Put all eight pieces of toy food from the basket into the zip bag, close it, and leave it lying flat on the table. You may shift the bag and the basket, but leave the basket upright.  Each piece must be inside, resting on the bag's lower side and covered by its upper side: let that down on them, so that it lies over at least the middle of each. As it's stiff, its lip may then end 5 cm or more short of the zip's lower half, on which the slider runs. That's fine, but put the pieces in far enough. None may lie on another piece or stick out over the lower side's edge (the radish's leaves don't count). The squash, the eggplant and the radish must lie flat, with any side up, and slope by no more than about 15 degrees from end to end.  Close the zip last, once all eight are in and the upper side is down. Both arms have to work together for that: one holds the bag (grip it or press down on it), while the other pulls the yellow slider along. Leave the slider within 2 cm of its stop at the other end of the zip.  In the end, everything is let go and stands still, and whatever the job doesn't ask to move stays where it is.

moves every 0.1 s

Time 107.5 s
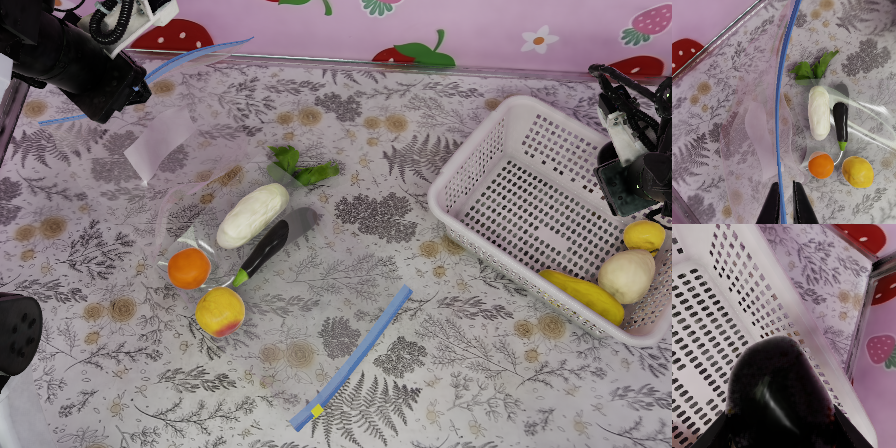C561 R596672364516581556589463528056 L445633360530587538573505431008

R500489502503501500490
R500496501
R500502500
R500503500
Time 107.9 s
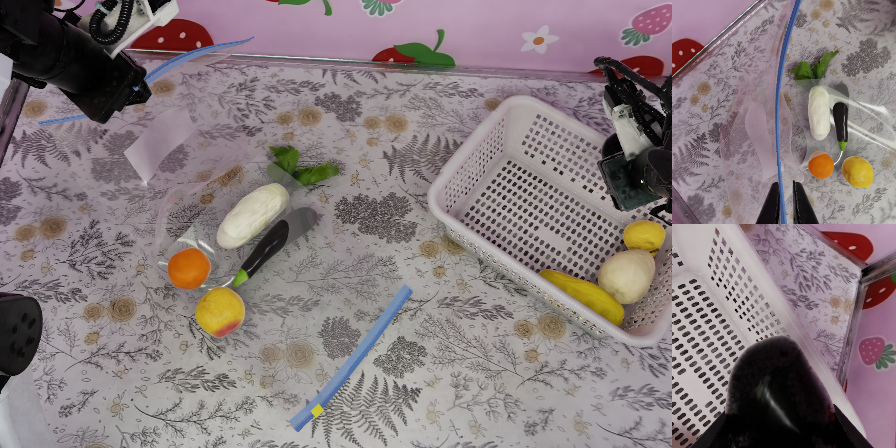C561 R596669364517580558589462526056 L445633360530587538573505431008

R500503499
R500503500
R500503500
R500503500
R500503500
R500503500
R500503500
R500503500
R486501494497495500490
R473500488496490500490
R462499482494485500490
R457496478494483500490
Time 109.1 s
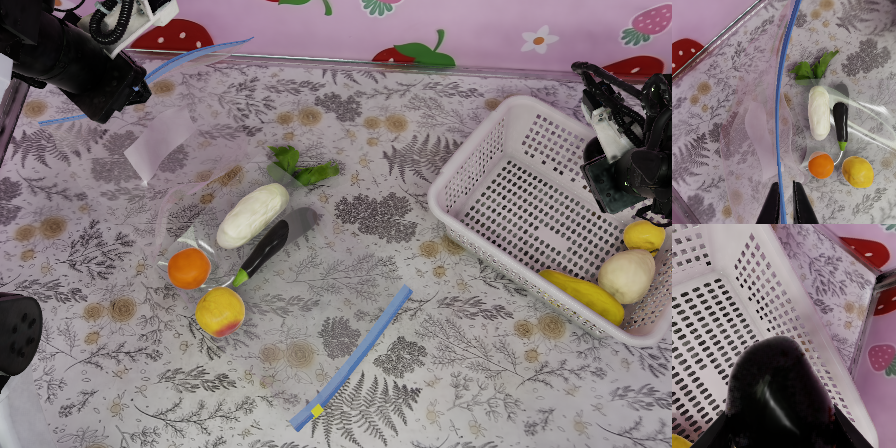C561 R588669363513582556586463534056 L445633360530587538573505431008

R457496475493482500490
R457499473492482500490
R457502472491481500490
R457502472490481500490
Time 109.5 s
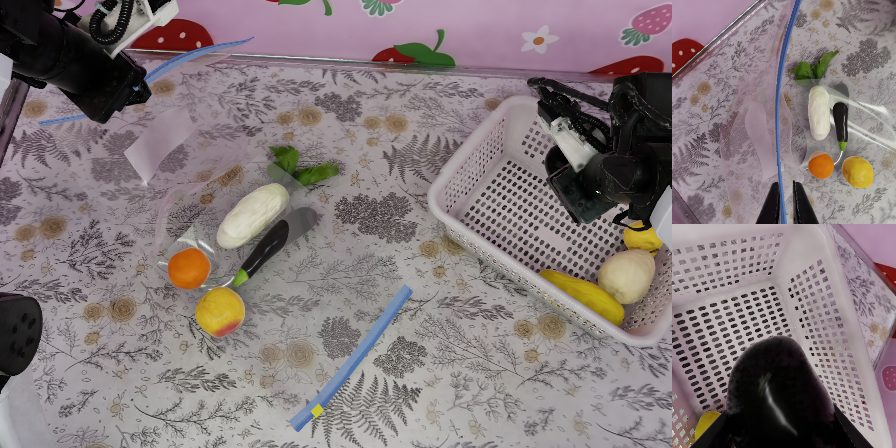C561 R574667358504585553579465550056 L445633360530587538573505431008

R457501472491481500490
R457499473491481500490
R457496474492482501490
R458493475493482501490
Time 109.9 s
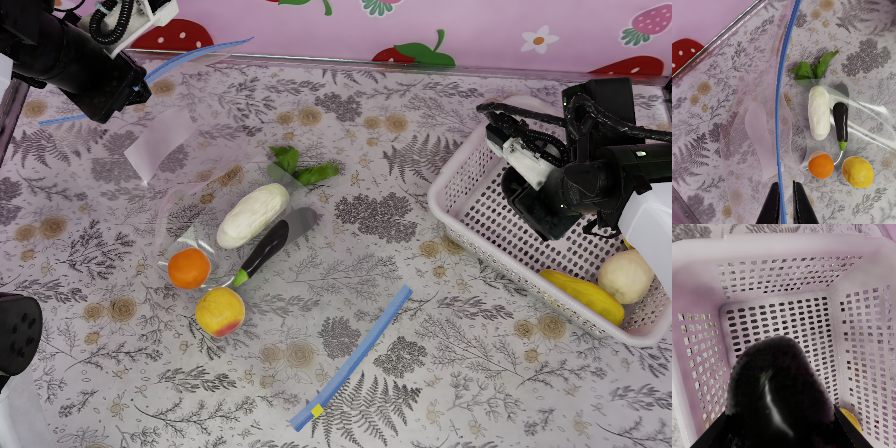C561 R560669351496589545569469566056 L445633360530587538573505431008

R458491476494482501490
R458491476494481501490
R458493476494481502490
R458496476494481502490
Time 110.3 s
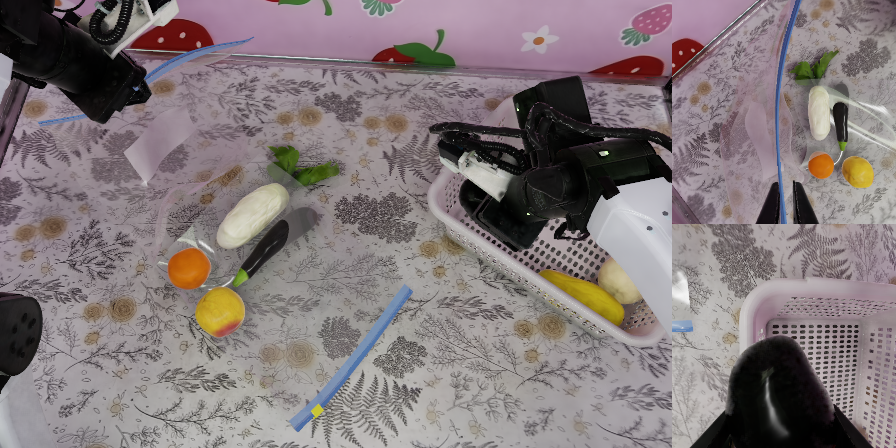C561 R547667346488591540556473578056 L445633360530587538573505431008

R459501475494481502490
R458505476494481503490
R458509477494481504490
R458512478495481504490
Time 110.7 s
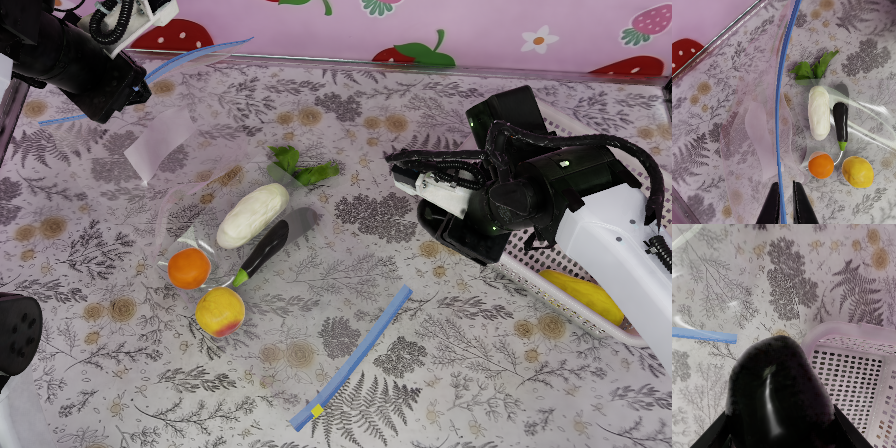C561 R533667340480592535542476588056 L445633360530587538573505431008

R459517478495481504490
R458522478496481505490
R459526479495480505490
R459527479496480505490
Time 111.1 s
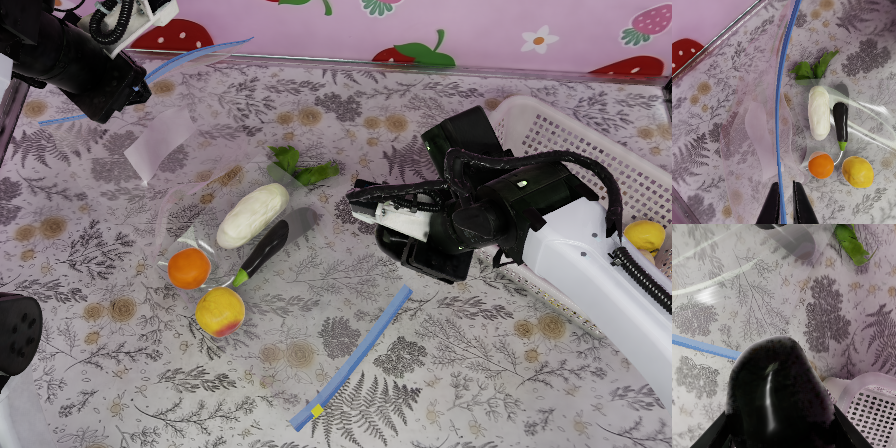C561 R521670334471591529527479594056 L445633360530587538573505431008

R457526481496480506490
R457525479497480506490
R457525479497480506490
R457525479497480506490
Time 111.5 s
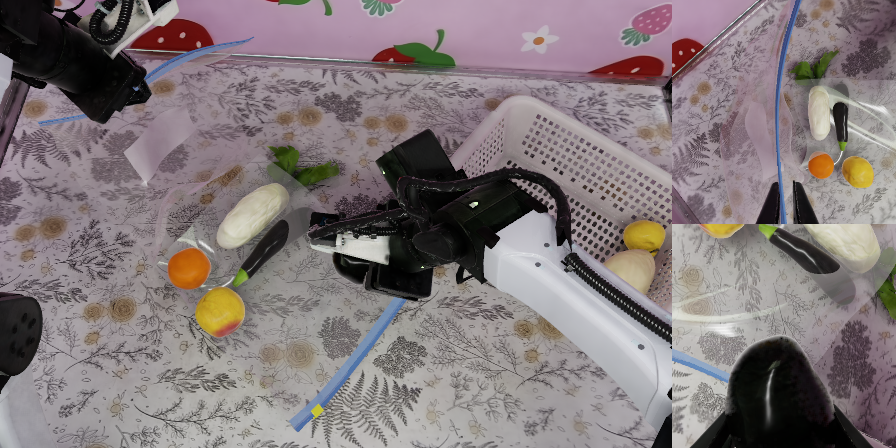C561 R508675329462590522511480597056 L445633360530587538573505431008

R457525479497480506490
R458525479497480506490
R459525478497480506490
R459524477497480506490
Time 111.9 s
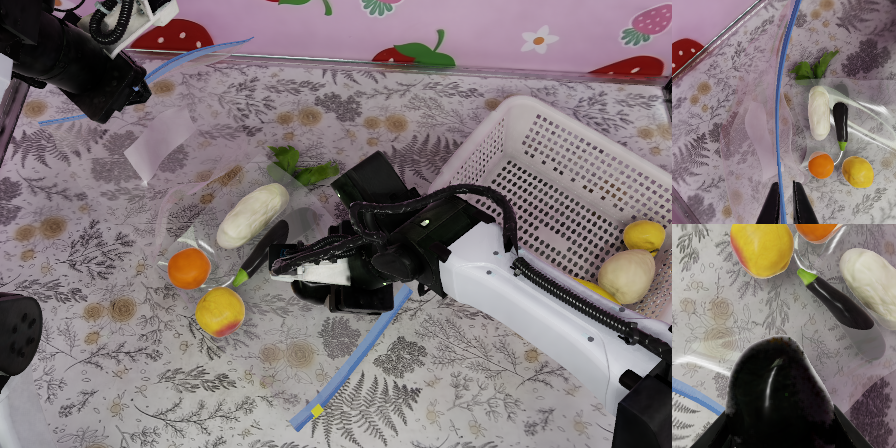C561 R494681324455588515494480598056 L445633360530587538573505431008

R460527478496481505490
R462528481497483505490
R472521487497487505490
R477518492498490505490
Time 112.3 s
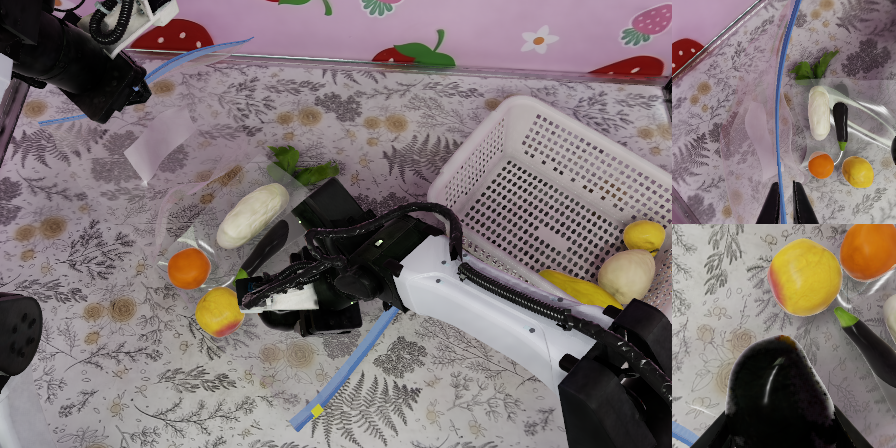C561 R485689320452587507481482597056 L445633360530587538573505431008

R481516495499493505490
R482518495499494504490
R484520494498494503490
R489517494497495502490
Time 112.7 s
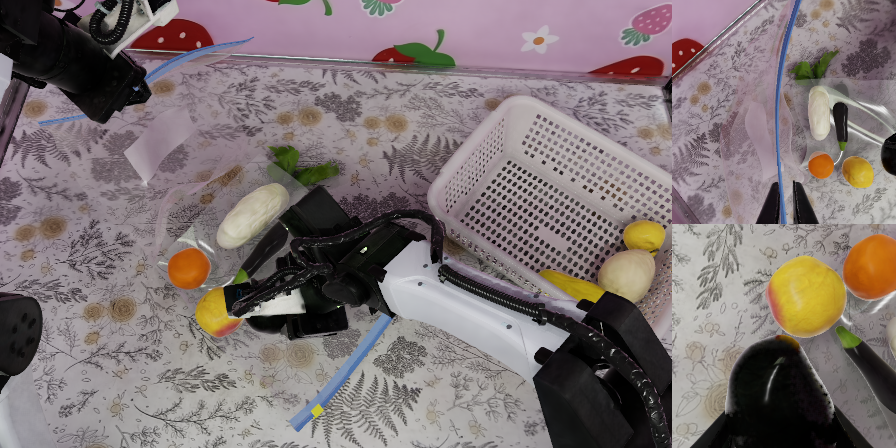C561 R480692320449586506479480596056 L445633360530587538573505431008

R492516494497495501490
R494515494497496501490
R494515494497496502490
R494516494497496501490
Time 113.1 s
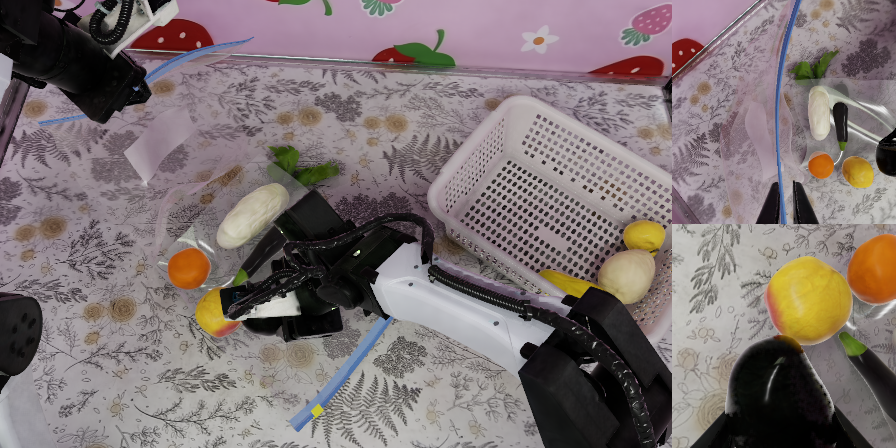C561 R479695320449586506478480596056 L445633360530587538573505431008

R495517493497496501490
R496518492496496500490
R497515492496497500490
R499513492496497500490
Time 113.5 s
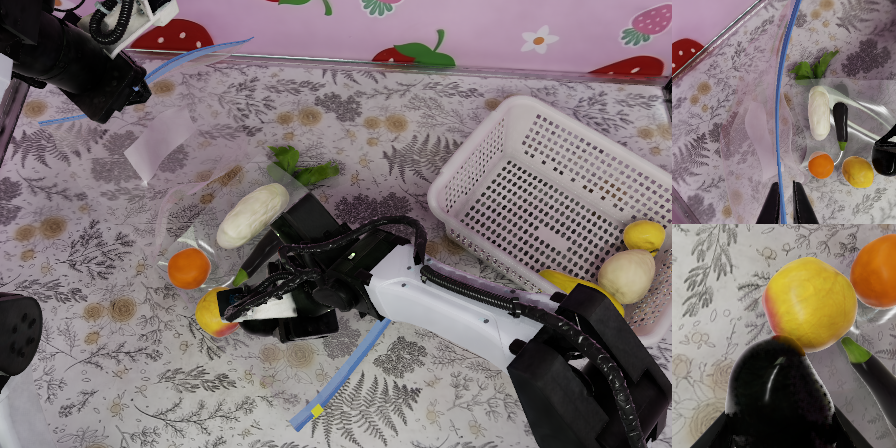C561 R478697320448585506478480595056 L445633360530587538573505431008

R500511492497497500490
R500511492497497500490
R500511492496497500490
R501511492496497500490
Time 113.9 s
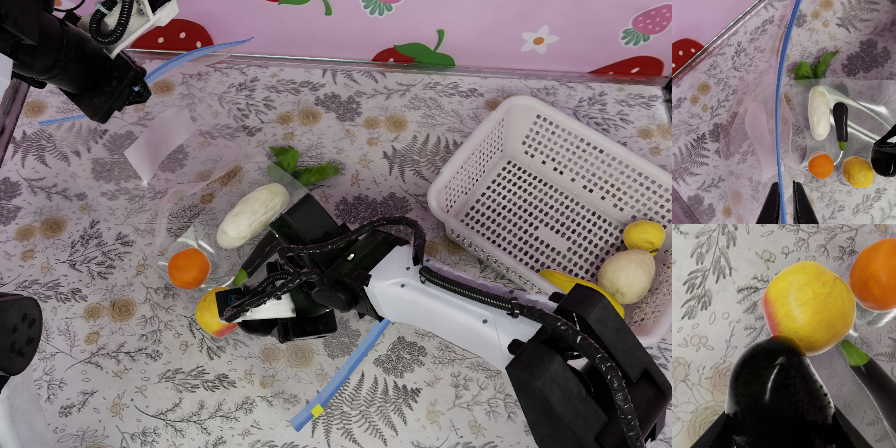C561 R477697320448585506478480595056 L445633360530587538573505431008

R502511492496497500490
R502508494497498500490
R501504497
hold
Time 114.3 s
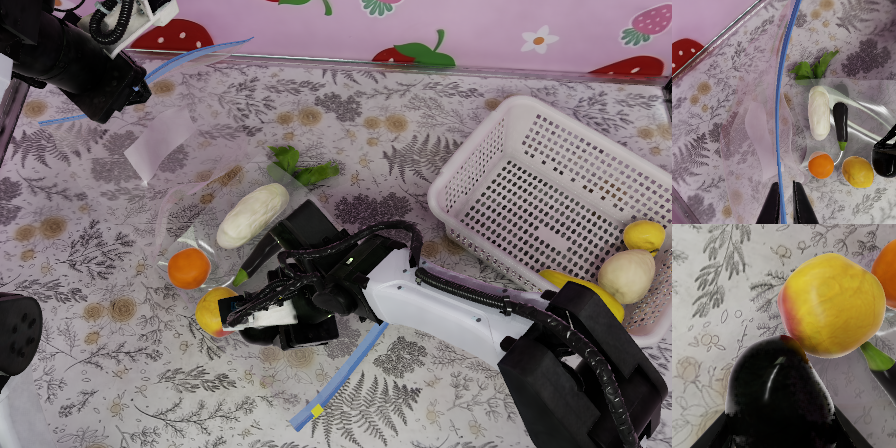C561 R477699318448585502476483595056 L445633360530587538573505431008

hold
hold
hold
hold
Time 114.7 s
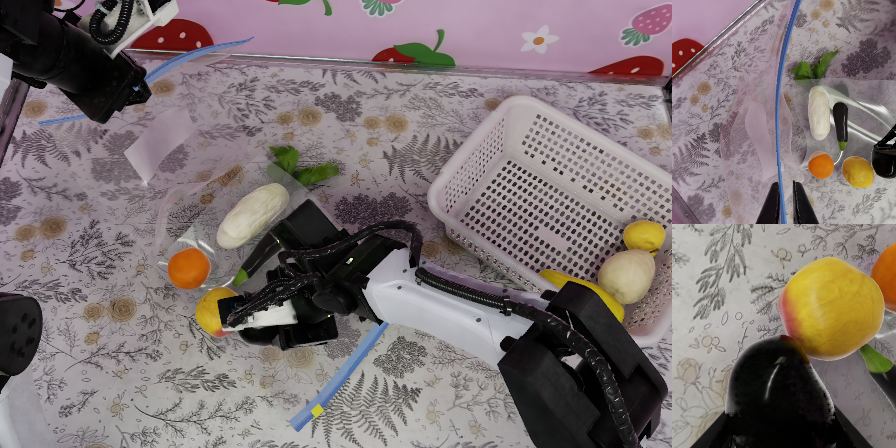C561 R477699318447585502475483595056 L445633360530587538573505431008

R501500500500500499514
R501500500500500499514
R501500500500500499513
hold
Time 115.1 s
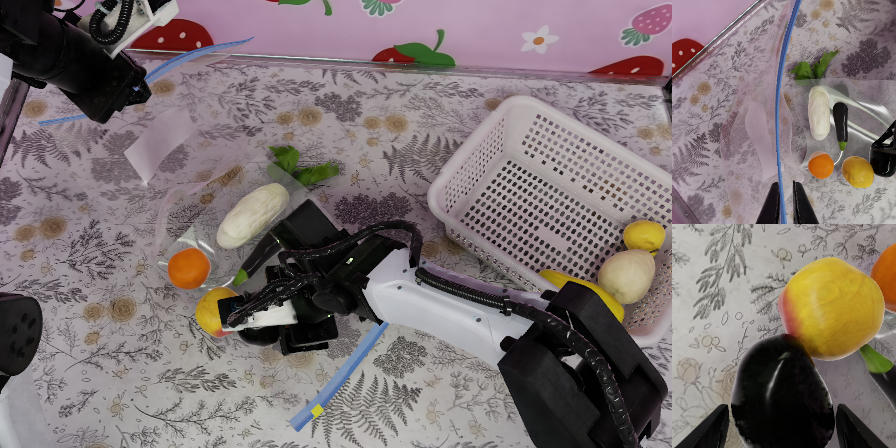C561 R477699318447585502475482595068 L445633360530587538573505431008

hold
hold
R508485500
R516471501
R525454503500504499500
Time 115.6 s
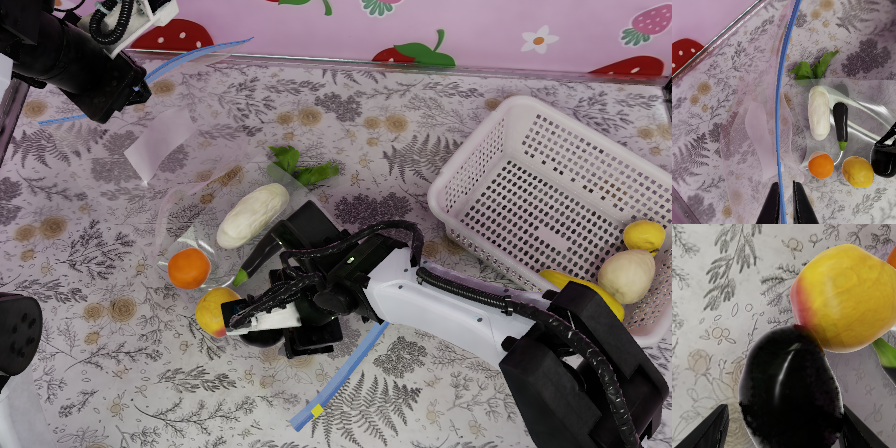C561 R480699317450587499474486596068 L445633360530587538573505431008

R532436507501508500500
R536440512500515499500
R538454513499520497500
R541473512496525493500
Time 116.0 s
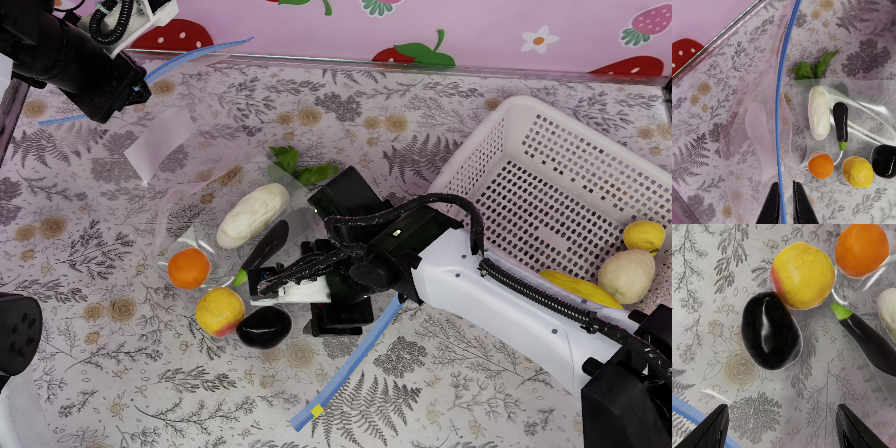C561 R490684320451587505486487598068 L445633360530587538573505431008

R543484512494528490500
R544485512494529490500
R545482514495530491500
R544478515496530491500
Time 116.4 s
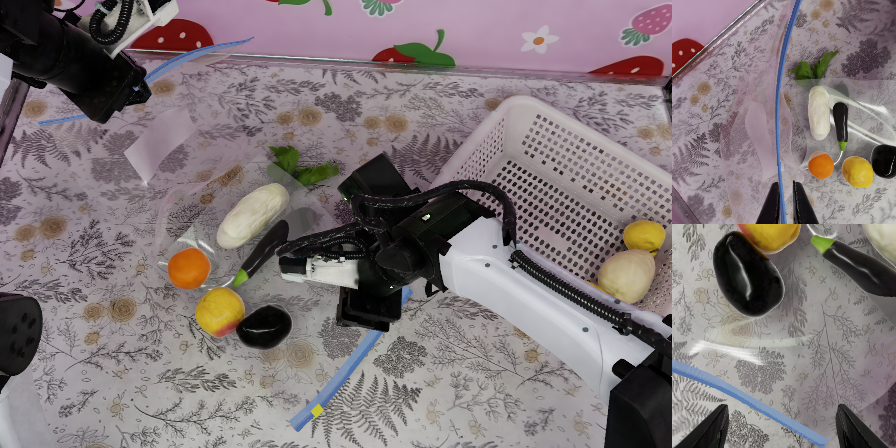C561 R502683322462592508510496599068 L445633360530587538573505431008

R544476515497530491500
R543476515497530491500
R544476514497530491500
R545477514497530491500
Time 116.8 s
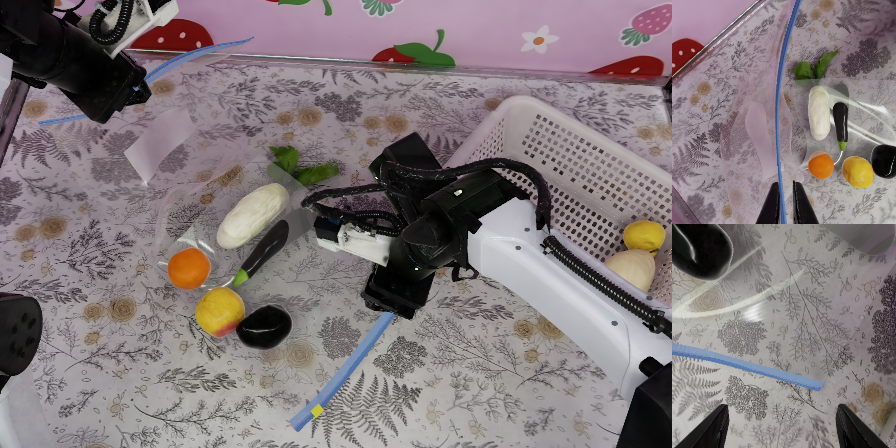C561 R514680327473596511536500593068 L445633360530587538573505431008

R545477513497530491500
R545478512497530491500
R545479511497530490500
R546481510497530490500
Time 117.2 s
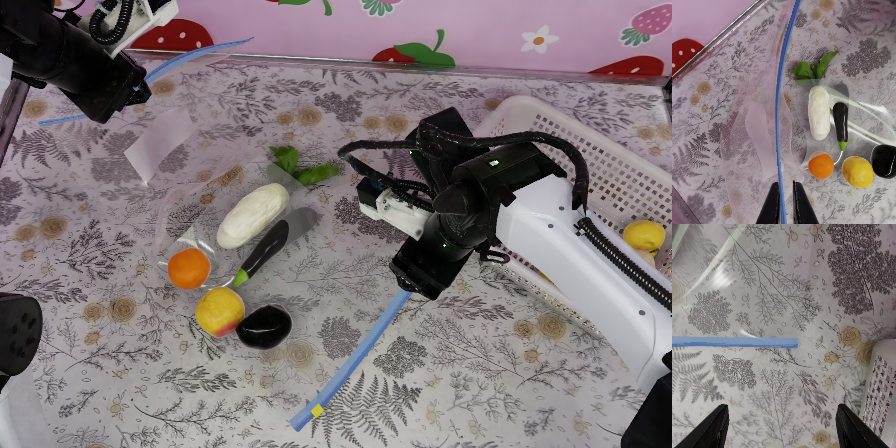C561 R526676331484598512560500580068 L445633360530587538573505431008

R546483510497530489500
R547488510498530489500
R547492510499531489500
R547496510500531490500
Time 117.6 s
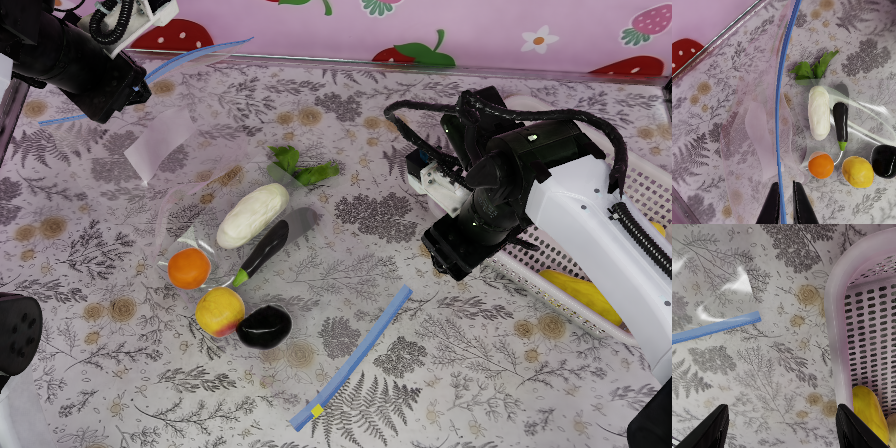C561 R538672334495599512579497561068 L445633360530587538573505431008

R547496511502531490500
R546495513504530490500
R545495514505530490500
R545495514506530489500
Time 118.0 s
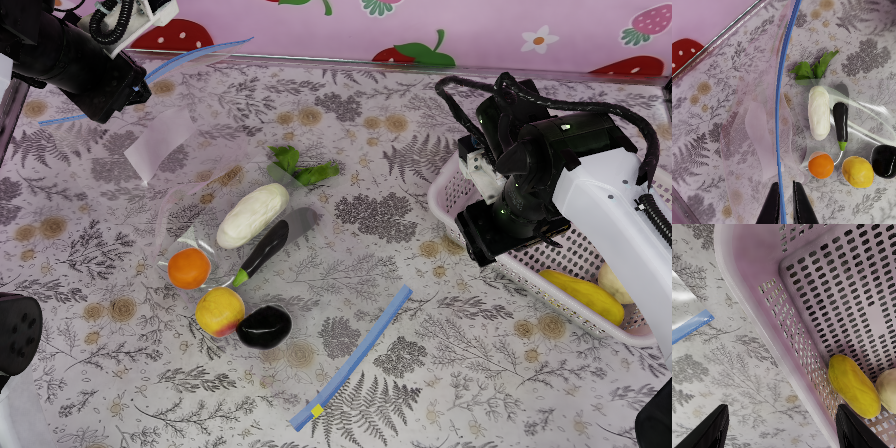C561 R551673337505599513592490537068 L445633360530587538573505431008

R546495514506531489500
R547495514507531489500
R547494514507531489500
R547493515509530490500
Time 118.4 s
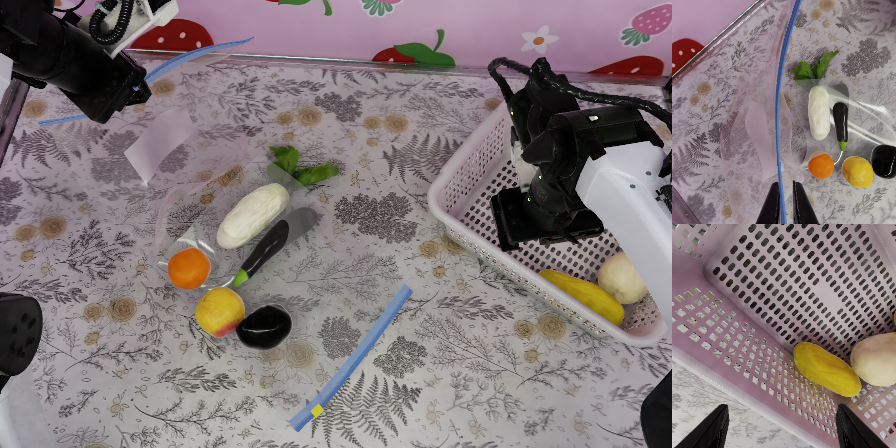C561 R563673340517598513598482510068 L445633360530587538573505431008

R547493516510530490500
R547493516512529490500
R547493517514529490500
R547493518515529490500
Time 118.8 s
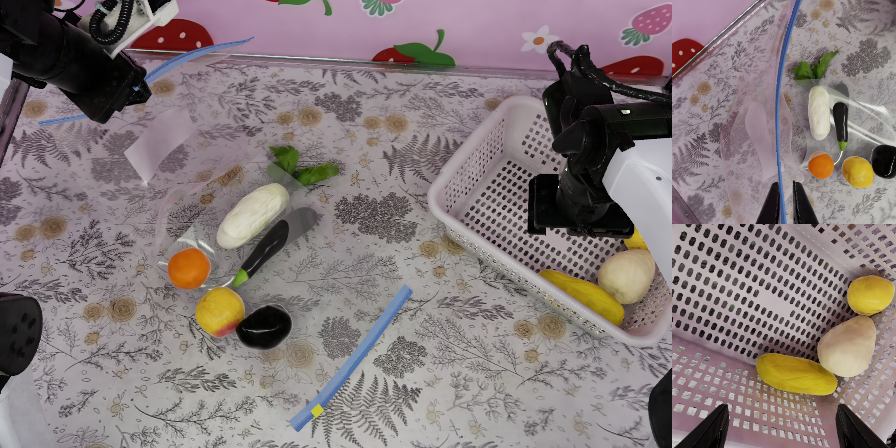C561 R575672343526595515596476482068 L445633360530587538573505431008

R547494517515529489500
R548496515515529489500
R546497514514528489500
R536497510511522491500
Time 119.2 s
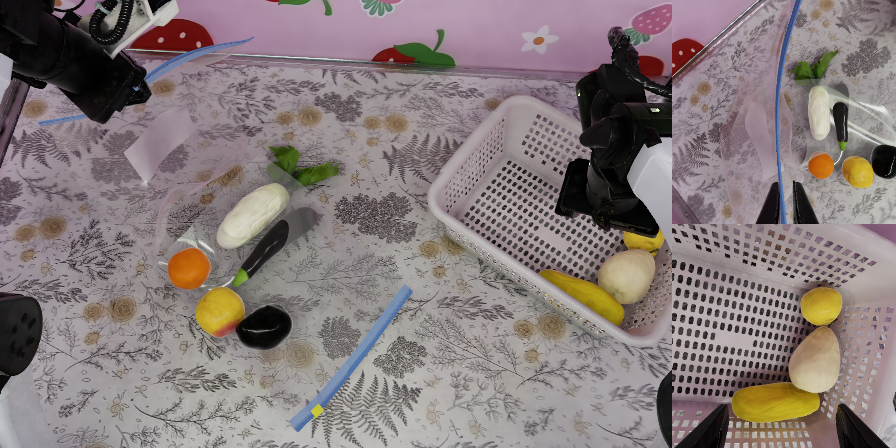C561 R587672347537591518586474457068 L445633360530587538573505431008

R532497509510519492500
R528496508509517492500
R528496507509516492500
R527496506508515492500
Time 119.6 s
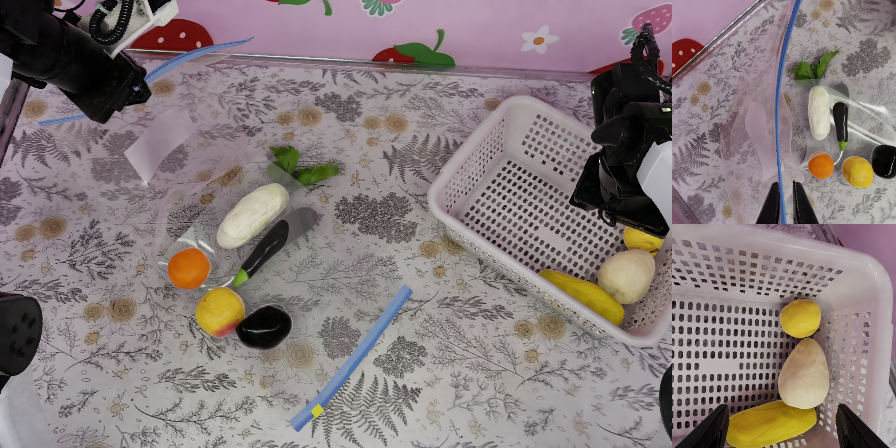C561 R593672349542589518579474444068 L445633360530587538573505431008

R523495506507513493500
R521495505506512493500
R520494505506511493500
R520492505507511493500
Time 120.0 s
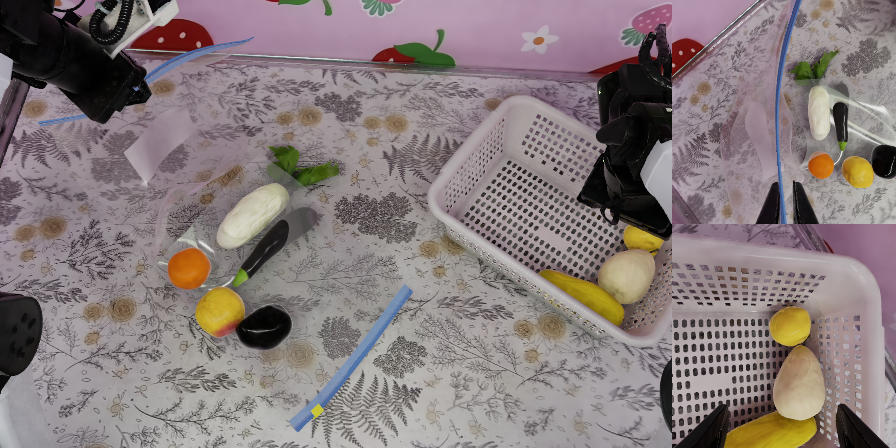C561 R596674349545588517574474438068 L445633360530587538573505431008

R520490506508511493500
R519490506507510493500
R516491505506508494500
R514491504505506494500
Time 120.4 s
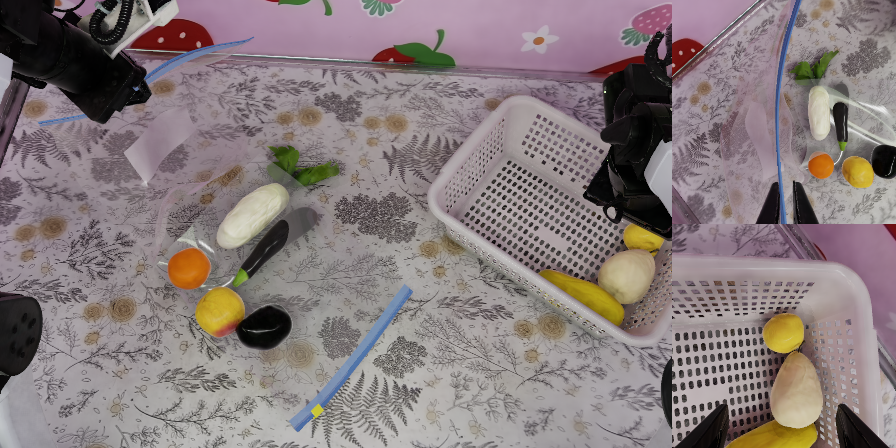C561 R598674350547587516570475434068 L445633360530587538573505431008

R512490504505505494500
R512490504504505494500
R511490503504505494500
R511490503504505495500
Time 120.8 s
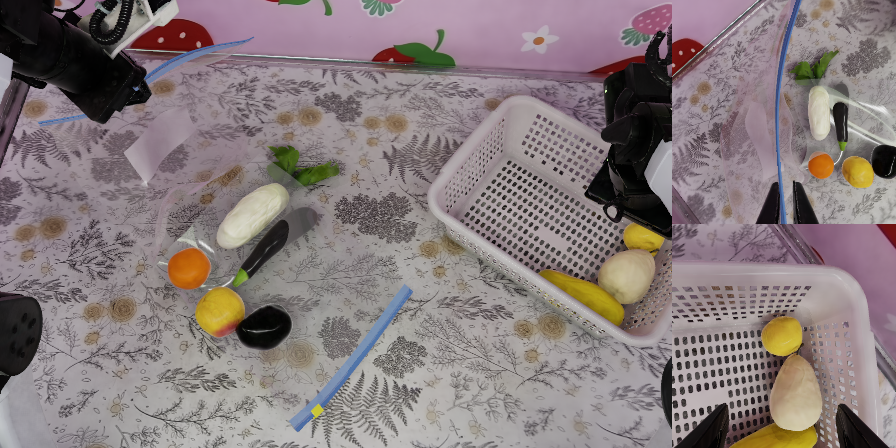C561 R599673350548586517569474432068 L445633360530587538573505431008

R510491503504504495500
R507493503503503497500
R504495502502501498500
R501497501
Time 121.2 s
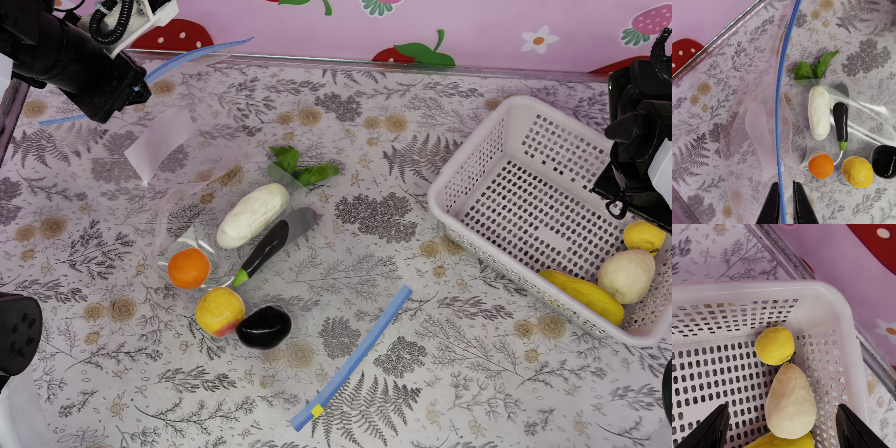C561 R601671351552584517566474430068 L445633360530587538573505431008

hold
hold
hold
R504513501
R509527503
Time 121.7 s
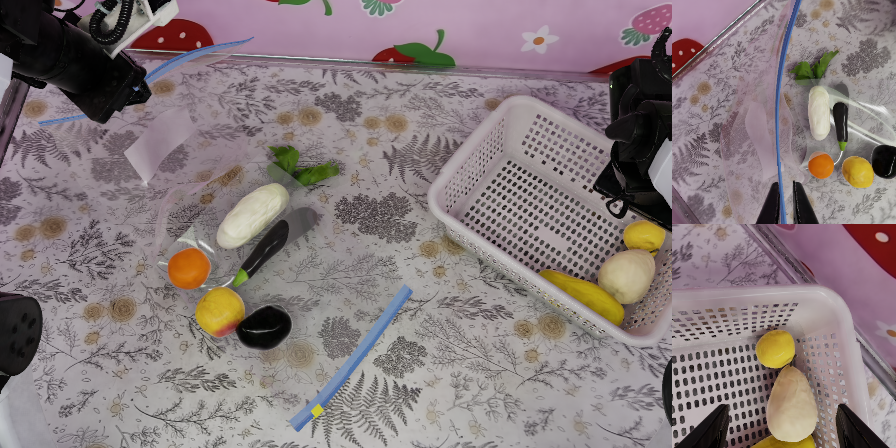C561 R602672351552583518565474429068 L445633360530587538573505431008

R514540504
R515548504
R513549508
R510546509499497501500
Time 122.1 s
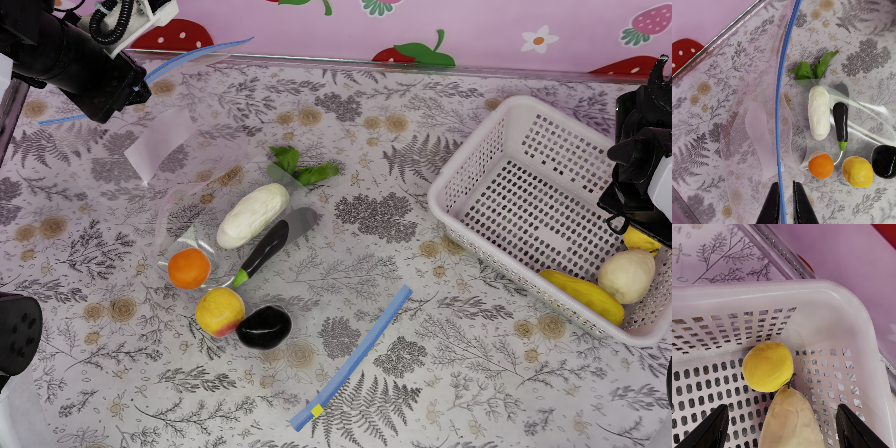C561 R608684352554583516563473428068 L445633360530587538573505431008

R506536508500497501500
R504531507500497502500
R503527506500497502500
R503527504499497502500
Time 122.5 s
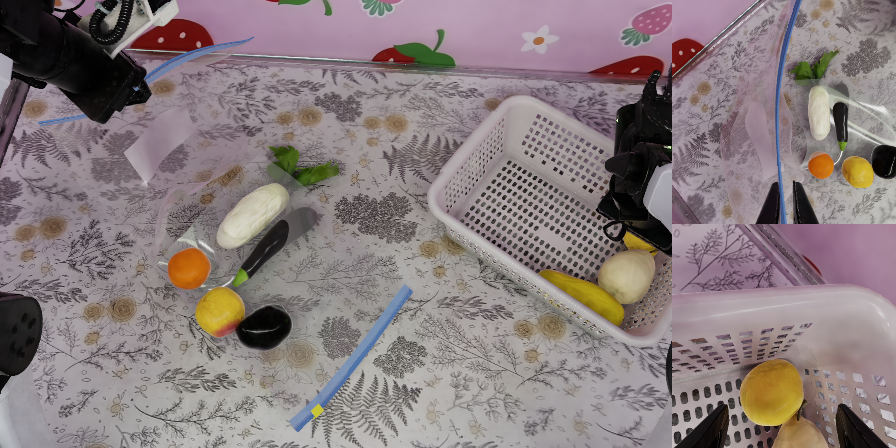C561 R611691354555582518563474427068 L445633360530587538573505431008

R501527501497496502500
R499525500497496503500
R498522499497496503500
R498521499497497503500
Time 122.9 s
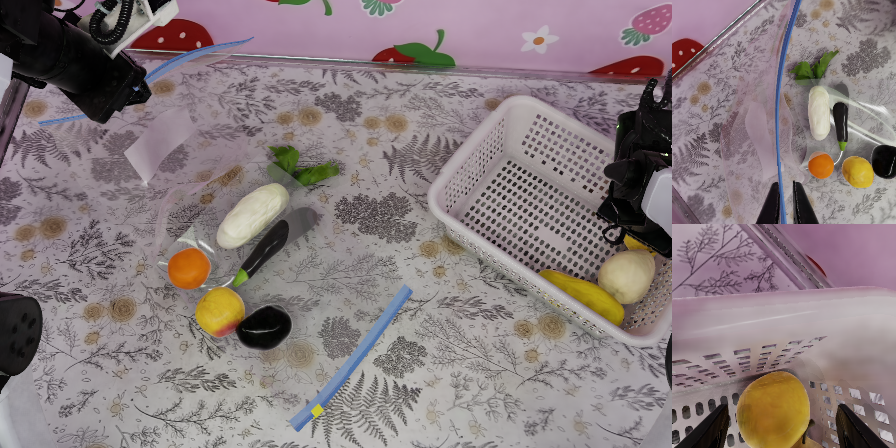C561 R613695355555582518563474427068 L445633360530587538573505431008

R498521498497497503500
R498522498497497503500
R497522497497497503500
R496519496497497503500
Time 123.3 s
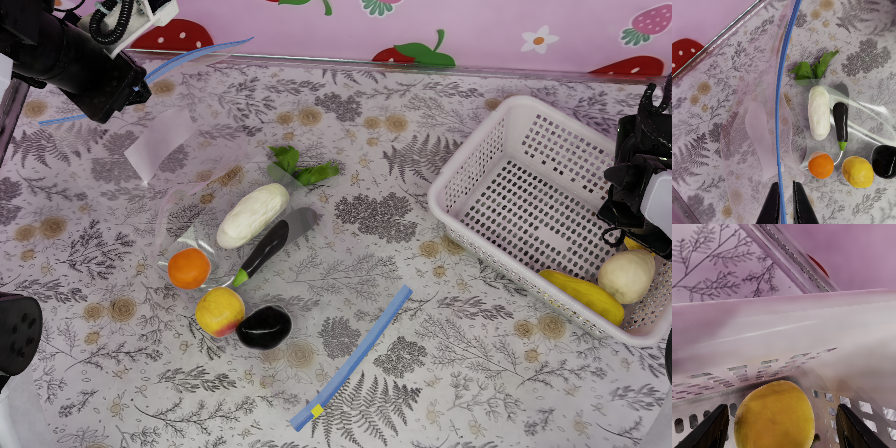C561 R614697355555581518563474427068 L445633360530587538573505431008

R495517496496497503500
R495515496496497503500
R495514496496497503500
R495513496497497503500
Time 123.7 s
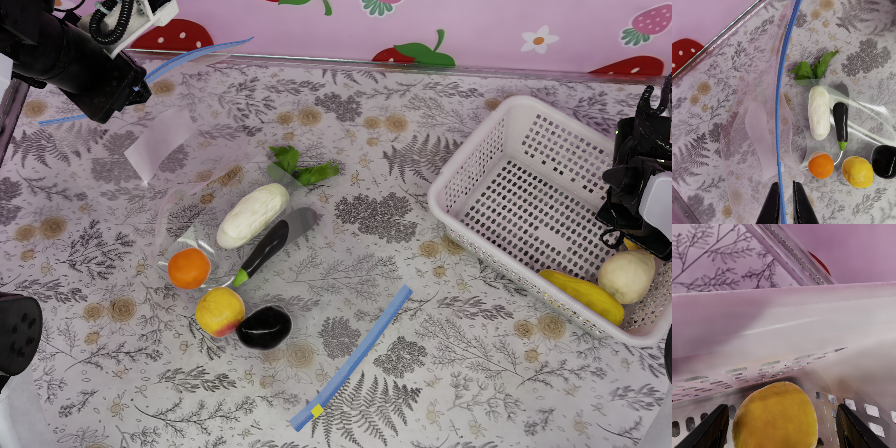C561 R614698355555582518563474427068 L445633360530587538573505431008

R495512496497497503500
R495511496497497503500
R496508497498498502500
R498505498
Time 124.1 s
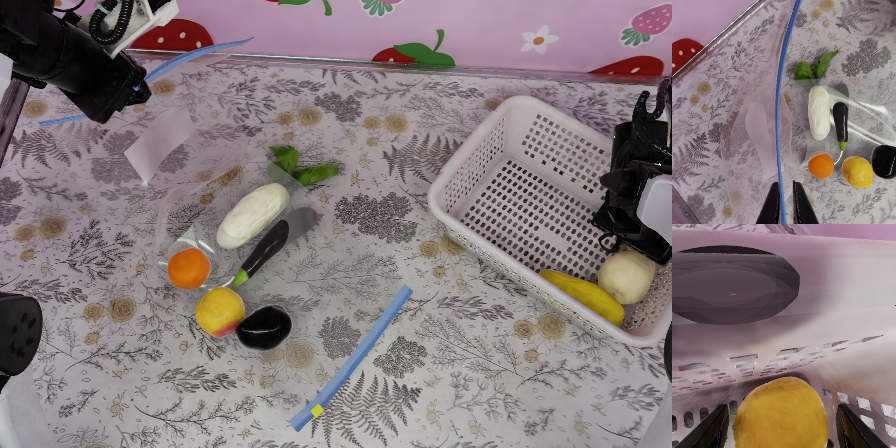C561 R613701355553583518566474429068 L445633360530587538573505431008

R499502499
hold
hold
hold
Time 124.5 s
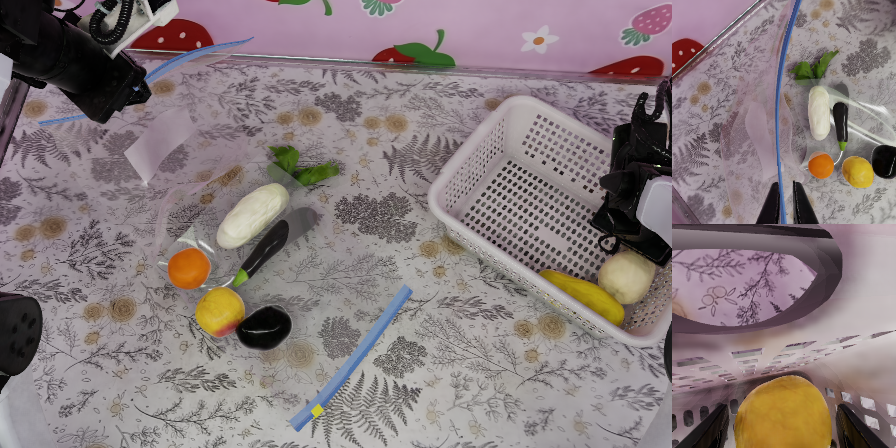C561 R613701355552583518566474429068 L445633360530587538573505431008

R500500499500500500460
R500500499500500500460
R500500500500500500460
R499499500500500501460
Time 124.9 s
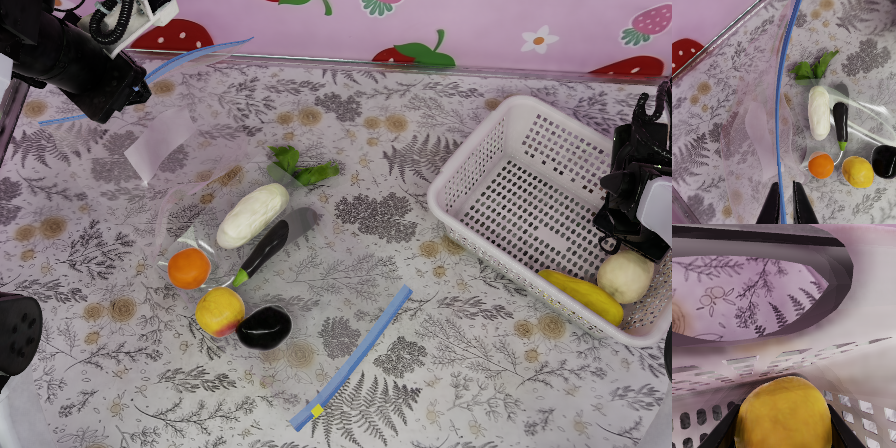C561 R613701354552583518566474430050 L445633360530587538573505431008

R499499500500500501460
R499499500500500501460
R499490500
R499481500
R499459500
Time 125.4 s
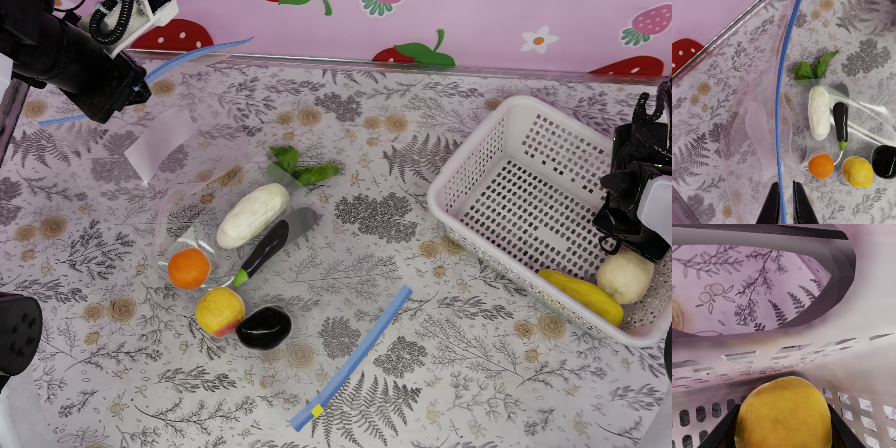C561 R613701354552584516566473430050 L445633360530587538573505431008

R500438501
R501419503
R501408501503501499490
R501426496
